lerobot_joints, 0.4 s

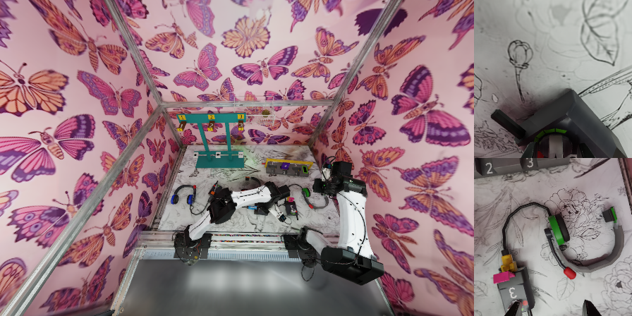R joints -19 62 69 -72 -2 -4, 219 -375 217, 41 -10 -91, -25 -97 0, 43. L joints -69 132 113 -70 0 69, 165 -116 49, 1 -2 -100, -68 73 -2, 28. Camera -107 35 872, 63 3 -78, 2 -100 -2
{"right_j1.pos": -19.3, "right_j2.pos": 61.5, "right_j3.pos": 68.5, "right_j4.pos": -72.5, "right_j5.pos": -1.9, "right_j6.pos": -4.2, "right_grip.pos": 48, "left_j1.pos": -69.0, "left_j2.pos": 131.6, "left_j3.pos": 112.9, "left_j4.pos": -70.4, "left_j5.pos": -0.1, "left_j6.pos": 68.8, "left_grip.pos": 31}

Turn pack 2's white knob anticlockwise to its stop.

{"right_j1.pos": -19.3, "right_j2.pos": 61.5, "right_j3.pos": 68.5, "right_j4.pos": -72.5, "right_j5.pos": -1.9, "right_j6.pos": -4.2, "right_grip.pos": 49, "left_j1.pos": -68.8, "left_j2.pos": 131.7, "left_j3.pos": 112.9, "left_j4.pos": -70.4, "left_j5.pos": -0.1, "left_j6.pos": 68.8, "left_grip.pos": 30}
